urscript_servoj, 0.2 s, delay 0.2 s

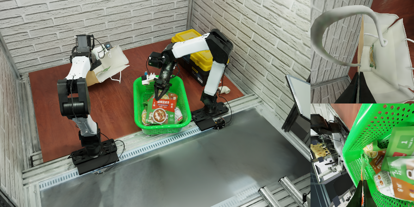R joints 42 84 54 -59 -45 4, 103 -56 128, -46 55 -70, 41 -57 -72, 1. L joints -18 71 62 -25 2 60, 366 177 257, 77 -28 -58, -64 -31 -70, 2. Camera -738 326 1025, 64 -28 -71, -40 -92 0
servoj([0.7310, 1.4736, 0.9429, -1.0232, -0.7848, 0.0737]) # right
rq_move(251) # right
servoj([-0.3167, 1.2474, 1.0808, -0.4425, 0.0304, 1.0523]) # left
rq_move(249) # left

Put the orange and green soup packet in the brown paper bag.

servoj([0.7361, 1.4662, 0.9493, -1.0232, -0.7759, 0.0804]) # right
rq_move(255) # right
rq_move(255) # left
